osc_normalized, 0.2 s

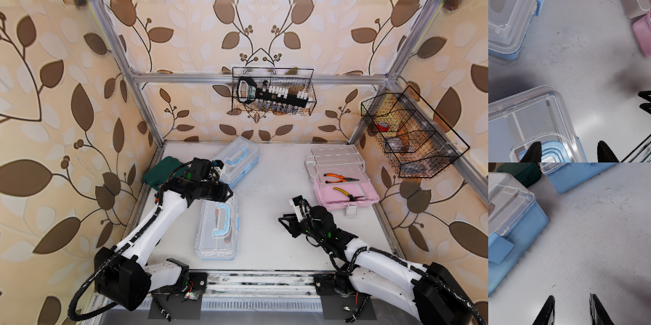R 221 -98 94, 54 67 -51, 56 -74 -38, 25. L 278 137 197, 38 -51 -78, -34 -85 39, 42. Camera -130 60 882, 64 1 -77, 1 -100 0

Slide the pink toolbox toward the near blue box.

[0.015, -0.068, 0.006, 0.006, 0.063, -0.117, 0.49, 0.152, -0.096, 0.028, -0.055, -0.044, -0.106, 0.35]
